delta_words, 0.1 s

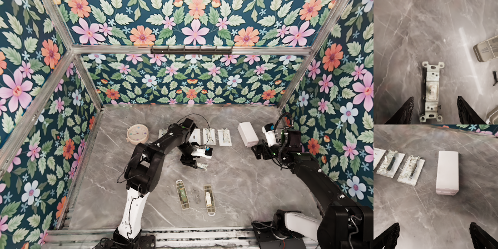R 365 773 476, -19 72 67, 96 1 27, 91. L 63 863 442, 47 87 -15, -26 -3 -97, 57. Camera 923, 1 79 61, 100 -2 0

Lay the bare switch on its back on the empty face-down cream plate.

R right 0 open 1 L right 5 down 1 away 4 cw 3 tipright 3 close 1
